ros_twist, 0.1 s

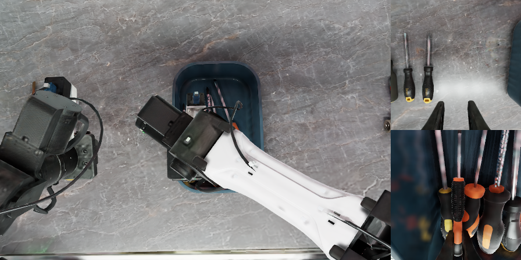R 209 -2 40, -6 5 -100, 2 -100 -5, 11. L 236 186 121, 30 -10 -95, 0 -99 11, 31. Camera 159 -1 777, 16 0 -99, -1 -100 0

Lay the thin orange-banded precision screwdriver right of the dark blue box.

right_twist: {linear: {x: 0.042, y: -0.001, z: 0.128}, angular: {x: 0.28, y: -0.25, z: -0.03}}
right_gripper: {position: 0.000}
left_twist: {linear: {x: 0.000, y: 0.000, z: 0.000}, angular: {x: 0.00, y: 0.00, z: 0.00}}
left_gripper: {position: 0.031}
